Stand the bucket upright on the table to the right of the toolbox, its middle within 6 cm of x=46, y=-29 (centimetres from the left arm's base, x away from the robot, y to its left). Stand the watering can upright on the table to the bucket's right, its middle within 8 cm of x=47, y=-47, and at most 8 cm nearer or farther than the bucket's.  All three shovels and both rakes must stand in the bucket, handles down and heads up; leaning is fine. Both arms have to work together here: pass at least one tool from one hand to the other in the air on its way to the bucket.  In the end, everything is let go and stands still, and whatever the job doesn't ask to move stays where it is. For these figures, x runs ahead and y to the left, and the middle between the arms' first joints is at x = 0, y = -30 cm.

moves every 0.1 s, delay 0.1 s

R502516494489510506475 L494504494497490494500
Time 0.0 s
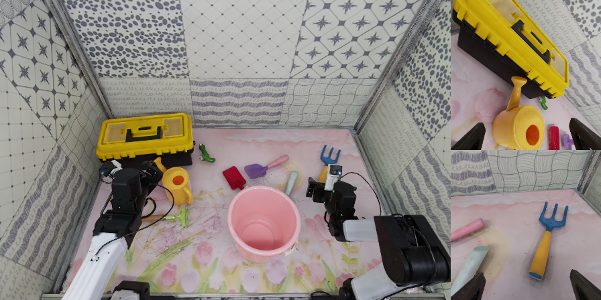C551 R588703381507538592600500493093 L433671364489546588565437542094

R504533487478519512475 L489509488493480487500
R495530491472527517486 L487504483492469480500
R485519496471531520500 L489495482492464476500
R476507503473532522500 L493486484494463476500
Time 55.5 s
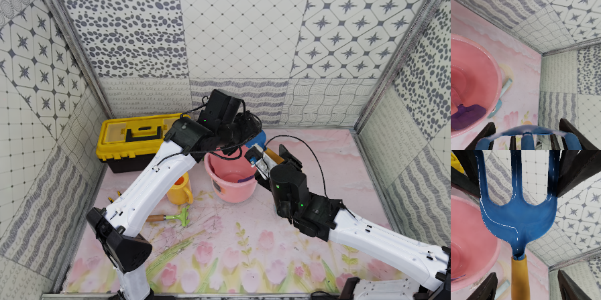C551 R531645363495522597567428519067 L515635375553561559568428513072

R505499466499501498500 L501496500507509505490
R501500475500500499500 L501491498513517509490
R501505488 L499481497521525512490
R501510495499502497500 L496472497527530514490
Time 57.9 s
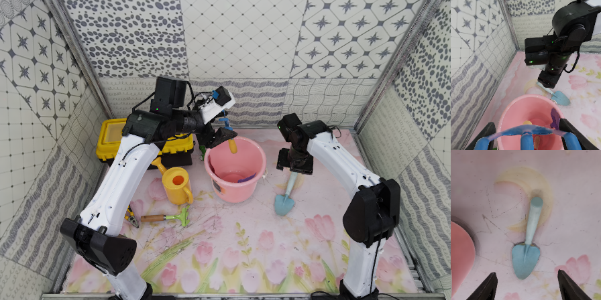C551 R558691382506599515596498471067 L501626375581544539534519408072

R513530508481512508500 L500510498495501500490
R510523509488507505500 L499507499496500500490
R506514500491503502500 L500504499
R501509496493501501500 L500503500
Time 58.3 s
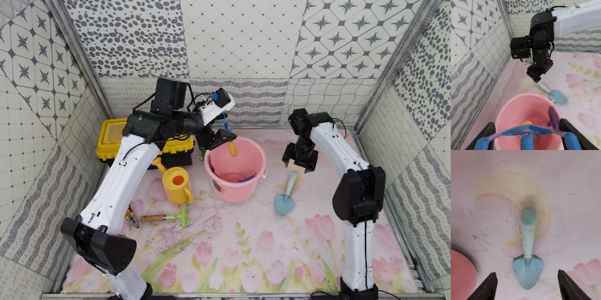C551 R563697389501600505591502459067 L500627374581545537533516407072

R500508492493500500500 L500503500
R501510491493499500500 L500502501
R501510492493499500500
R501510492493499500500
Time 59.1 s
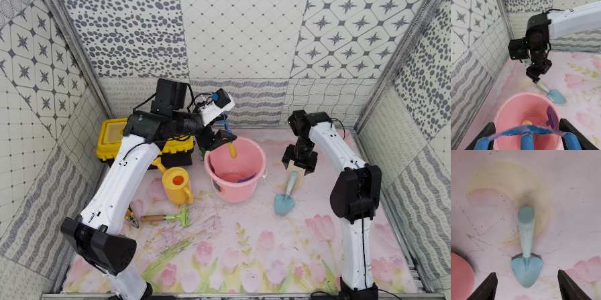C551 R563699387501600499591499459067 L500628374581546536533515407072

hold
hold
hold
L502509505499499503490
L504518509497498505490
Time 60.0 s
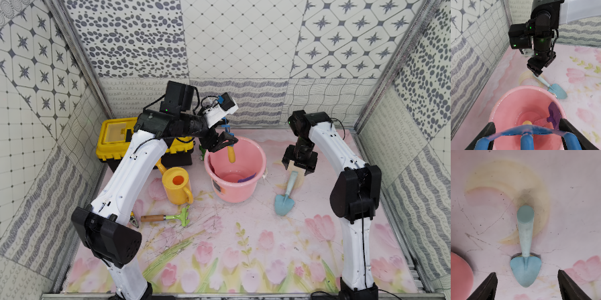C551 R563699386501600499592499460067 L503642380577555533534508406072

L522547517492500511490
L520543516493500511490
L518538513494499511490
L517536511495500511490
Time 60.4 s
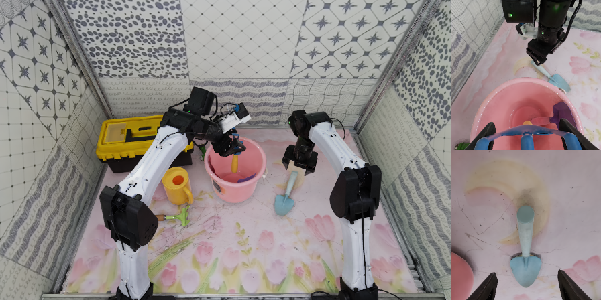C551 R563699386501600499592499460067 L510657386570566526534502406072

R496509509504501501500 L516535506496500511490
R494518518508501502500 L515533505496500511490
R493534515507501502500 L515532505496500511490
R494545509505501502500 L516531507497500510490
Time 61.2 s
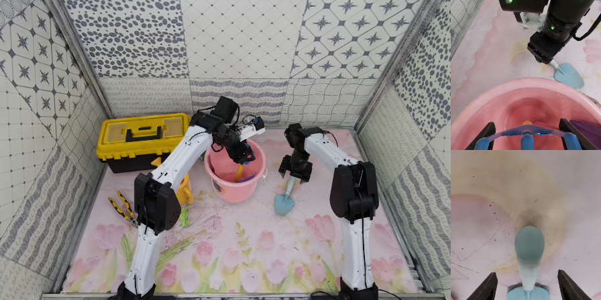C551 R563717387500600500591500460067 L518677391560578519533498406071

R498511495 L505511498
R498509495 L504507498
R498507496 L504502499
R498506496 L505500499
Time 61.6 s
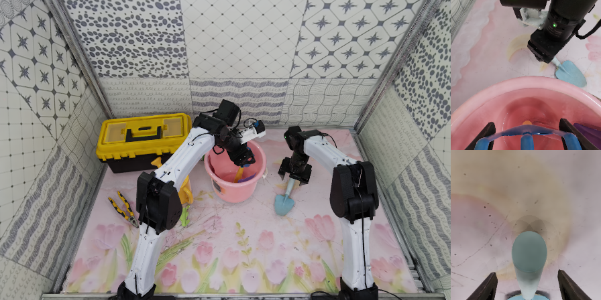C551 R563718387500600500591500460067 L518679391559578519533498406071

R498506496 L504500498
R498506495 L504501498
R498505496 L504501498
R498503497 L502500499
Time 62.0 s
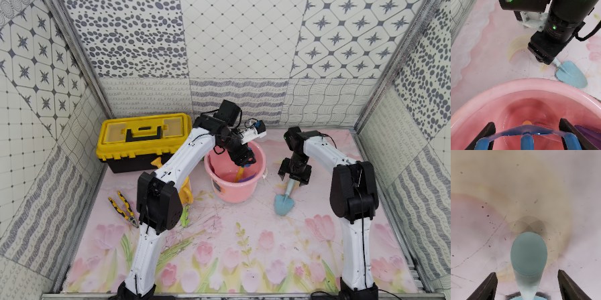C551 R563719386500600500591499459067 L519679390559579519533499405071

hold
hold
hold
hold
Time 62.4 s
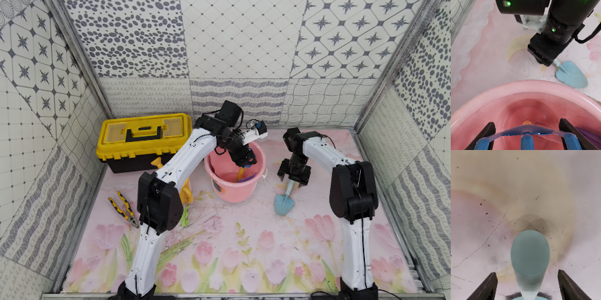C551 R562720386500600499591500459067 L519680390558579519533499405071

R501500500500500500460 L500499500500500499518
R500500500500500500460 L500499500500500499518
R501500500500500500460 L500499500500500499516
R500500500500500500471
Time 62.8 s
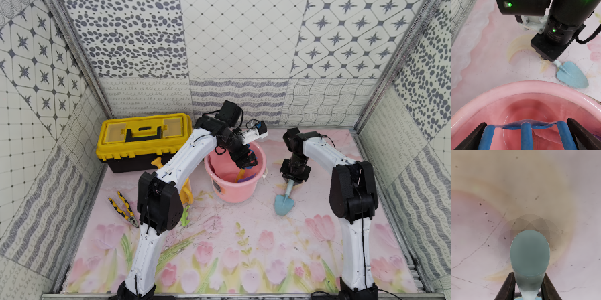C551 R562720386500600499591500459023 L520680391559579520533499405088

R501500500500500500478 L499499499
R501500500500500500478 L499499498
R500500500500500500478 L499498498
R501490492496500499490 L495491494498500500500
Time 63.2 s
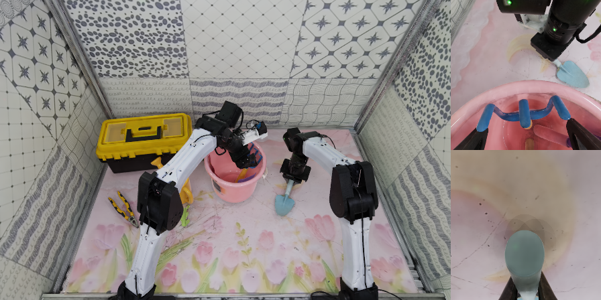C551 R562720386500600499591500459022 L519681390558579519533499405088

R502480485493500499490 L491482490496500501500
R498460486494502504490 L491458497502497495500
R492443493497504509490 L493435507509493489500
R486426504505509521490 L491424505515485478470
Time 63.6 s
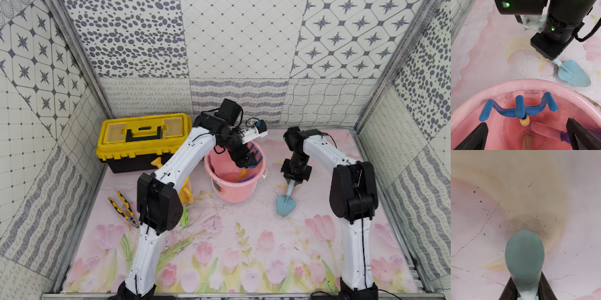C551 R561714384498600494591499458022 L519674389560578520533499406088

R484415510510514530490 L490414503520477469470
R487406513514519536490 L483423486519472464484
R490400519517522539490 L482426482520468462500
R485400520519523541490 L479439478518466463500
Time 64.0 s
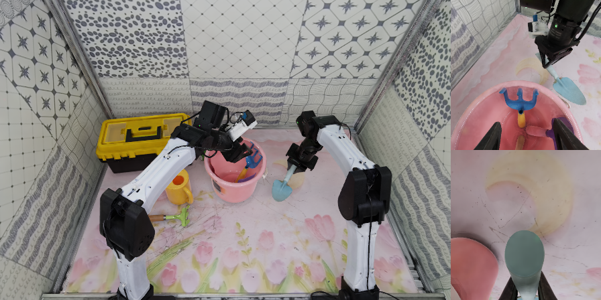C551 R559692388470595508578529445022 L511657381569557544554499416059

R479402522521523541490 L478447477516466464500
R470404520523524542490 L475450476516465465500
R465407518523524542490 L469451477516463465500
R457410511523523542490 L467451475516463465500
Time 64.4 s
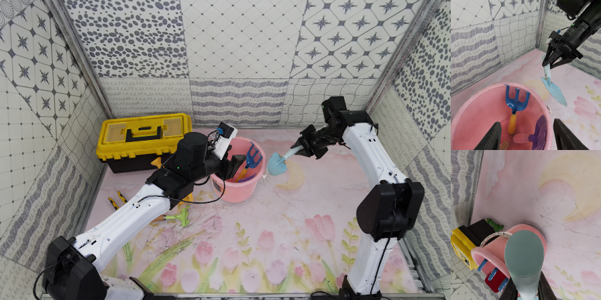C551 R555670391445576534545561435022 L505648366566529569574491434059

R451409508525522542490 L464452472516463465500
R448420498523518538490 L474459472514469468500
R451428492521515535490 L482467472511476472500
R464449491516509523490 L498484493506486484500
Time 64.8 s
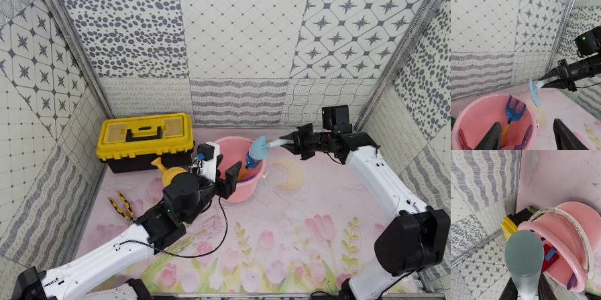C551 R538657387433551554510578439022 L501637352552501585583477449059

R477468490511504513490 L509499512501494494500
R490474498510503507490 L508503519500496499500
R498477502509502504490 L505502515499497500500
R500474504510502503490 L501491507501498497500
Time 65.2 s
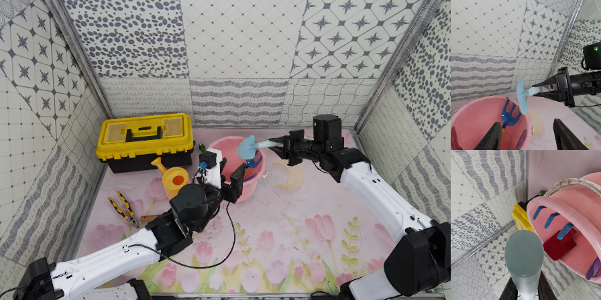C551 R532656383430545556501579439022 L504641354549501587585476453059

R500472504511502503490 L499486505502498496500
R501472503510501503490 L499487505502498496500
R500473503510501502490 L499487505502498496500
R500476502509501502490 L499490505501498497500
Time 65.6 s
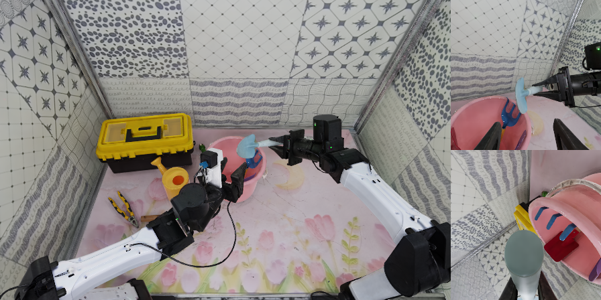C551 R533653384431542558500581441022 L504638354549499587584474452059

R500481502507500502490 L500496504
R499488502505500501490 L500501503
R499494502 L500503501
R500498501 L499503501
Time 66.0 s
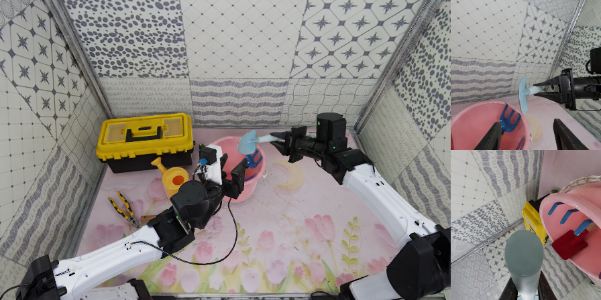C551 R533649384430537561498584446022 L504637355549498587584473453059

hold
hold
L502500504500501500500
L505499509501503499500
L508499518501503499500
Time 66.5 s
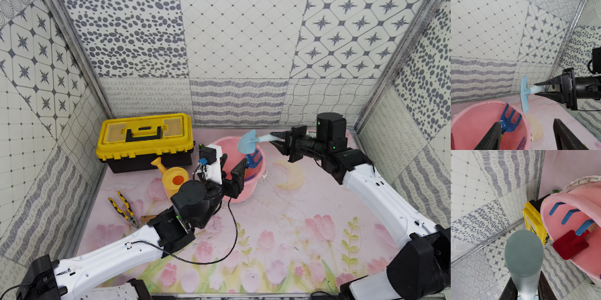C551 R533649384430537561498584447022 L504637356547498588585473454059

L512498523501503499500
L515497525501503499500
L517496526
L515496521501502499500
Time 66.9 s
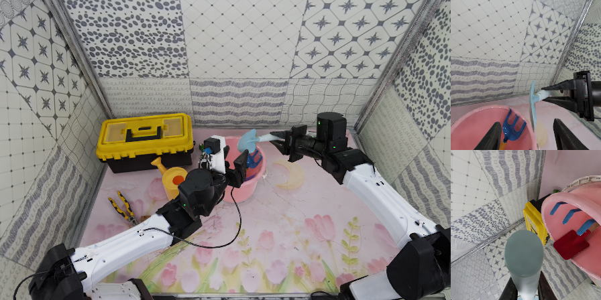C551 R533649384430537561498585447022 L506639366547499588585473455059

L512497516
L508496507
L505496502
L503496499501502499460
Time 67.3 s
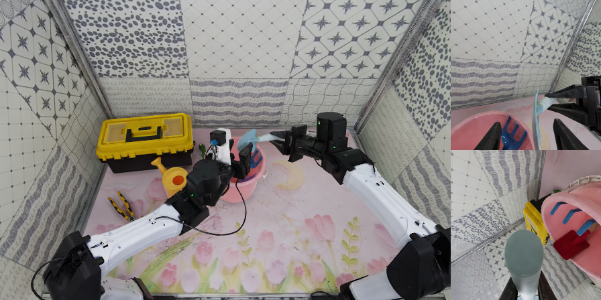C551 R533649384430537561498585447022 L509639370546499589585473455059

L503496499501502500460
L503497499501501500460
L503497499501501500480
L499499501500499500494
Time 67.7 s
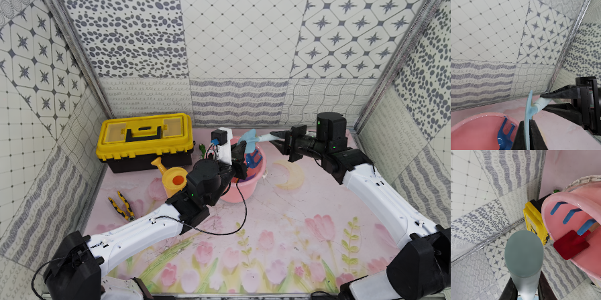C551 R532648385430536562498585448022 L510638370548498588584471454005

R500504499
R500505498 L500503500501500504500
R500505498 L500503500501500504500
R501505499497500499540 L500503500501500504497
R501505499497500499540 L500503500501500504497
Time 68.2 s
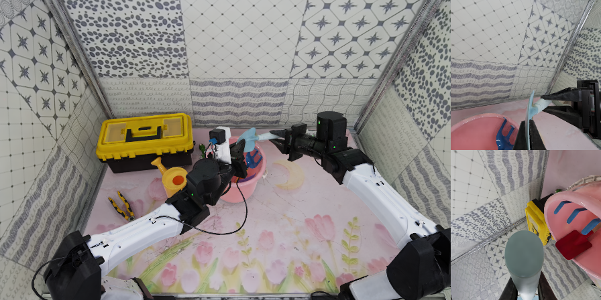C551 R532648385430536562498585448029 L510637370548497588584471454004

R500504499498500500538 L500502500
R499502500500500500508
L501499499499500497497
L501499499499500496497
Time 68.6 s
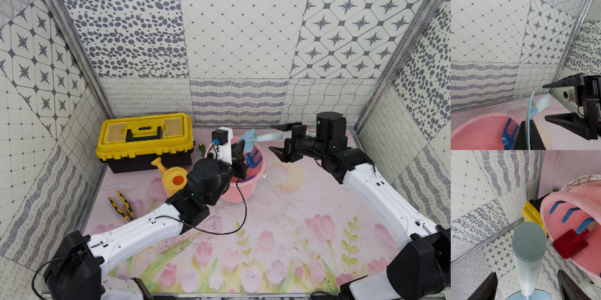C551 R532649384430538561499584446067 L509638370547499588585476454004

L501498499499500496497
L501498499499500496497
R507499492500498499500 L501498499499501497497
R513498483499497498500
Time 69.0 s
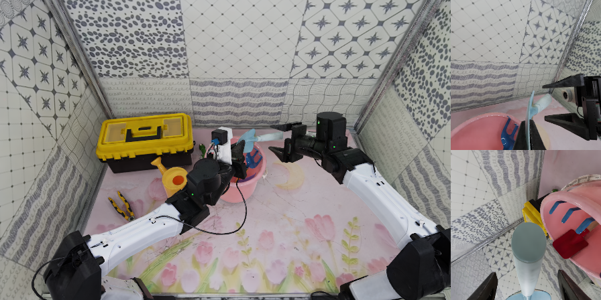C551 R532649384430538561499584446067 L509638370547499588585475454004

R522493474506496494495
R529488467513496490495
R516498466523495482500 L495517498491500514497
R501510468530493475500 L489534496481500529497
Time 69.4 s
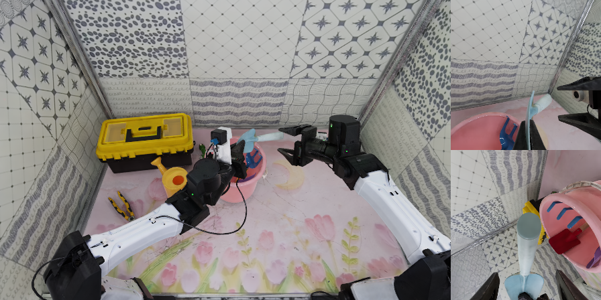C551 R540644376432536564506590456062 L509639370548501588585474454004

R487526469532491470500 L478523493476499539497
R481532471533491469500 L467505489475498544497
R481529473535492469500 L460497489478498543497
R482525474536492470500 L458505490479497543497
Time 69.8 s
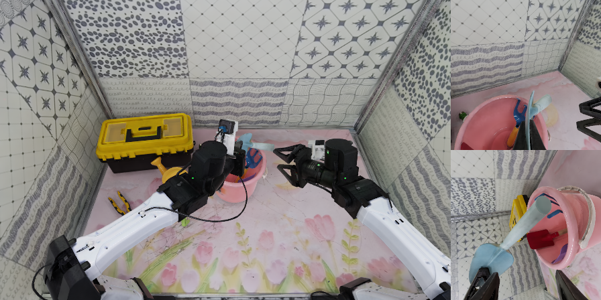C551 R533656363432538563536592484062 L505633369543529586590491458004

R480521478538493471500 L460525492477497545497
R478520481538493472500 L462533493475497547497
R474520484538493472500 L467524495479497540497
R473518487538493473500 L470510497484497533497
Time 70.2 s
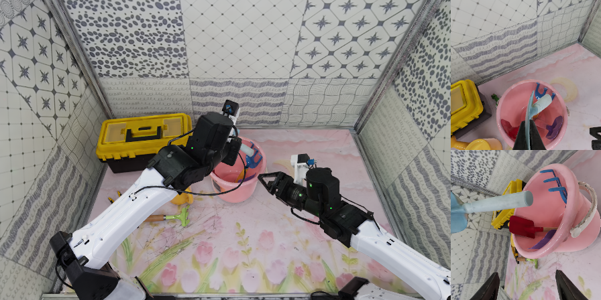C551 R524667352433536565561577520062 L499633370526555579590515460004

R470518491538493474500 L480500501492498521497
R467521495537493474500 L489493506498498512497
R464525496535493473500 L491499503499499508497
R463525497535492473500 L492502502499499506497
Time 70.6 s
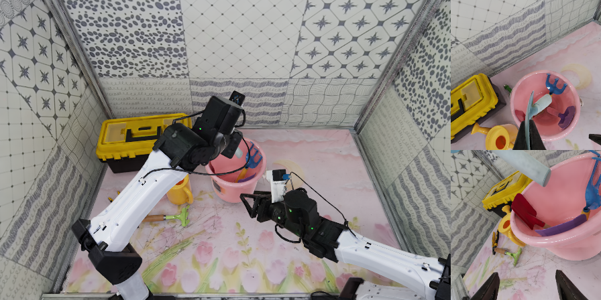C551 R511677347432533566572547551062 L498629372519560578589523461004

R462528496533491474500 L491504500498499506497
R462532495530491475500 L491504500499499506497
R458533501523492478500 L491503500499499505497
R453530509516493482500 L491504500499499505497
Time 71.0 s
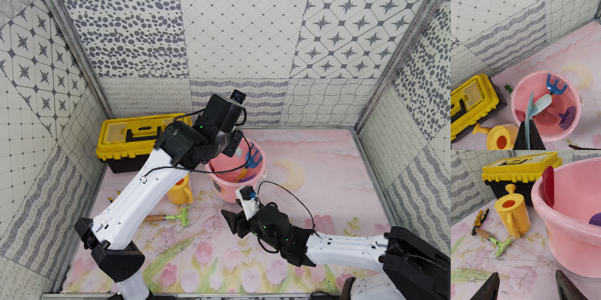C551 R498691343433536564572510569062 L497629372518561577589524461004

R446514523510496490500 L492504500499499505497
R441503531506499497500 L495502500499500504497
R452495527504500501500 L498501500
R466497520502501501500
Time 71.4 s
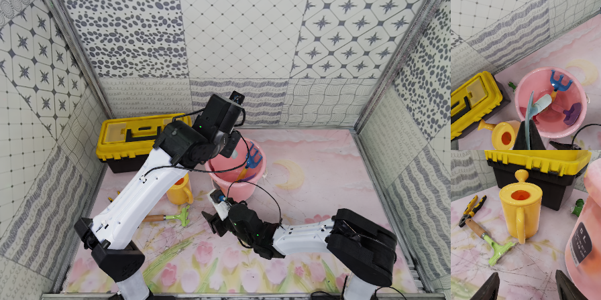C551 R480695352433536564569499573062 L495630372515563577588527461004

R485501509
R494504504
R500508501
R500508501
